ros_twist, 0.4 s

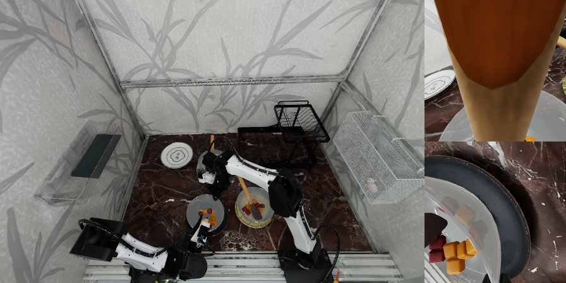R 243 43 91, -25 24 -94, 72 -60 -34, 6. L 128 96 140, 95 -30 -6, -30 -91 -28, 17. Camera -132 36 904, 67 1 -75, -3 -100 -4

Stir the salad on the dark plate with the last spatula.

right_twist: {linear: {x: 0.000, y: 0.000, z: 0.000}, angular: {x: 0.00, y: 0.00, z: 0.00}}
right_gripper: {position: 0.002}
left_twist: {linear: {x: 0.054, y: -0.022, z: 0.004}, angular: {x: -0.37, y: 0.11, z: 0.33}}
left_gripper: {position: 0.000}
